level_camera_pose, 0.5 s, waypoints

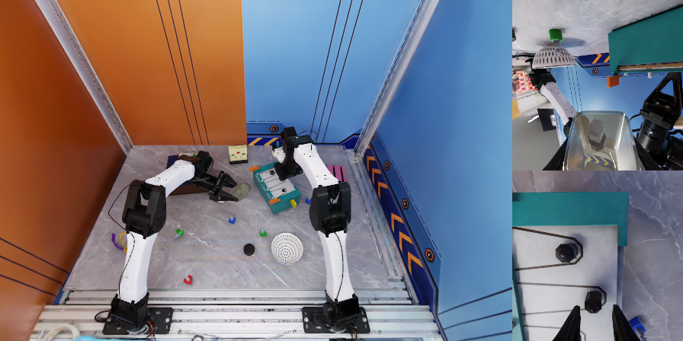R 117 773 632, -11 97 23, 90 -1 44, 29. L -72 744 525, 93 26 -27, 30 -9 95, 45. Camera 879, 0 76 65, 100 0 0
R529693408489597523590499544029 L482686381593526473530491595045

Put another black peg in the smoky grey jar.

R528697409489596524590499544030 L482686381593526473530491595034
